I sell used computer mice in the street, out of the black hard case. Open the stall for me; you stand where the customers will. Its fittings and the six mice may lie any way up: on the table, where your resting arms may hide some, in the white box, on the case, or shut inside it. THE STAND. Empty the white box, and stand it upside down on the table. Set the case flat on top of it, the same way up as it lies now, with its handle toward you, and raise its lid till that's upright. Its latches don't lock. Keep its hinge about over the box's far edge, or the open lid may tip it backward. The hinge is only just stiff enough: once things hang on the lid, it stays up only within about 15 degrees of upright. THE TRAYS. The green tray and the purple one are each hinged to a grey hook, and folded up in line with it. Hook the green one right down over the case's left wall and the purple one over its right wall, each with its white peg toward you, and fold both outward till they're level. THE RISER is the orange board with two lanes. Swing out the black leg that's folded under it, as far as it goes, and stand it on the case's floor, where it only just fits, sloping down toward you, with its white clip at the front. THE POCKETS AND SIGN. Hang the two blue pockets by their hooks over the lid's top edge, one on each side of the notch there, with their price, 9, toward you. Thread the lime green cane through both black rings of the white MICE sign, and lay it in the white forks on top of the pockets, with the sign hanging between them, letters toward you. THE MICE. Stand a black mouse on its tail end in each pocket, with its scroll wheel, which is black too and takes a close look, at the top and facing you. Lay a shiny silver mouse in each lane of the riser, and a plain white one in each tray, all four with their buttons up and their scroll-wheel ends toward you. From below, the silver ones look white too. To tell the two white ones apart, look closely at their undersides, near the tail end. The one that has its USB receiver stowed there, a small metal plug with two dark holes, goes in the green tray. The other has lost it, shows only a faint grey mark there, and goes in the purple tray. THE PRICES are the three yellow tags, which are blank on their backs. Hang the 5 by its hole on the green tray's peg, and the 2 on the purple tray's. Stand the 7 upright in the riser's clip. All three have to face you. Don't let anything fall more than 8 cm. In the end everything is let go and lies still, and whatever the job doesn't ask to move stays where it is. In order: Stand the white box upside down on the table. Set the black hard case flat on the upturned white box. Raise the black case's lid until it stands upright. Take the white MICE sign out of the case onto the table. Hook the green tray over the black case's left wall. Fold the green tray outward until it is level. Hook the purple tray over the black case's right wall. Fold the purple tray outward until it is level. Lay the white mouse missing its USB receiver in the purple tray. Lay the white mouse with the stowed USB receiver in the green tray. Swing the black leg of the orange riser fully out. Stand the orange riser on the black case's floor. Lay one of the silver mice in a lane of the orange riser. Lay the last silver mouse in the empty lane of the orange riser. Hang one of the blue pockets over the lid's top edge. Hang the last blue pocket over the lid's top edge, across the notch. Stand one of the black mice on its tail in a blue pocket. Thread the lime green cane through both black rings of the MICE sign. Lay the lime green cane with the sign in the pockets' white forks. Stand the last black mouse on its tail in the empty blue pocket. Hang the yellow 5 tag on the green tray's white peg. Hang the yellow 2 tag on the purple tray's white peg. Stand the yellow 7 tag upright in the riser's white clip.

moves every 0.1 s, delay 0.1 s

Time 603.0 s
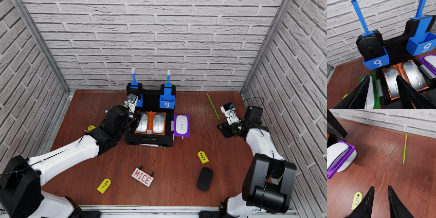C551 R575689378465570563591509540029 L469664381521538590593521469060

R521520544494510493500 L506511475496516513500
R520521543494510493500 L506512474496516513500
R519522542493510493500 L506512474496516513500
R519523542493510493500 L506511474496516513500
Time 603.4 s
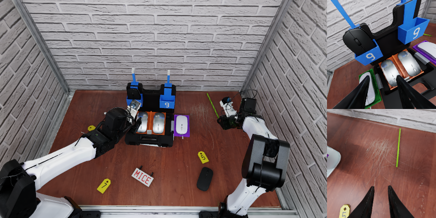C551 R580696391474576559594507533029 L470668376527546585585529457060

R518524540492510493500 L506512473496516513500
R518526538491510494500 L506512473496516513500
R517528536489510494500 L505513473496516513500
R517528535489510494500 L504513473496516513500
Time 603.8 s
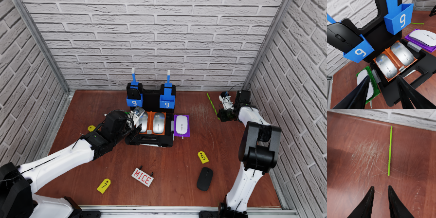C551 R584702404482581556597504525029 L471672370532553578575536444060

R512522521491508495500 L505515470495518514500
R507516507493505497500 L505517467495520516500
R504511497495504498500 L506519465494521517500
R504507499497503498500 L505520464493522518500
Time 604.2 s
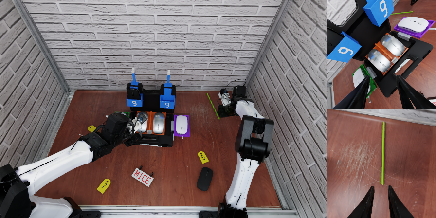C551 R587707411488585551598502520029 L473677364536562570561541432060

R504505502499502498500 L504520464493522518500
R503505502 L504519464493523518500
R502505503 L505518465493523517500
R501504502 L505517465493523517500
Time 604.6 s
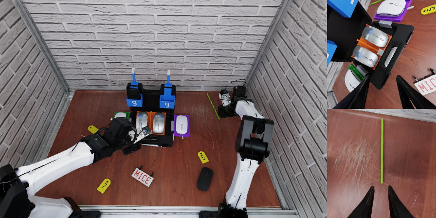C551 R588707411489586550598502518029 L474684355537573557539543419060

R500503502 L506516467494523517500
R500501502 L506517467493523517500
R500499502 L505518467493522517500
R500499502 L504518467493522517500
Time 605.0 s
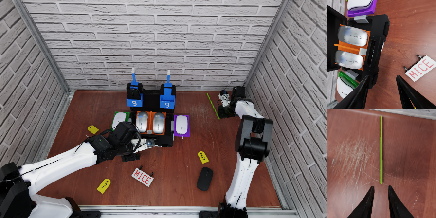C551 R588709411490586549598501518029 L475690346534583544514542410060

R500499502 L503517467493522517500
R500499502 L503517467492522518500
L502517467492522518500
L501517467492522518500
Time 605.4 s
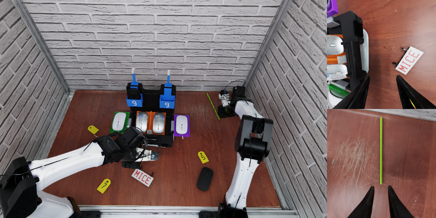C551 R588708411490586550598501518029 L477696338527591531490535407060

L498511475494516513500
L498510477495515512500
L498508479495514511500
L500508479495514511500
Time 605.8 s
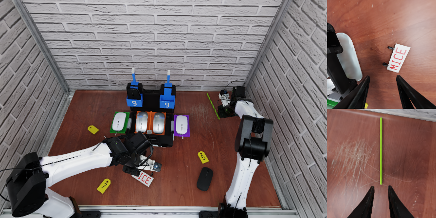C551 R588708411490586550598501518029 L478701331520596522471527408060

L498506484496511509500
L497504485496509508500
L496503486497509507500
L498503486497509507500
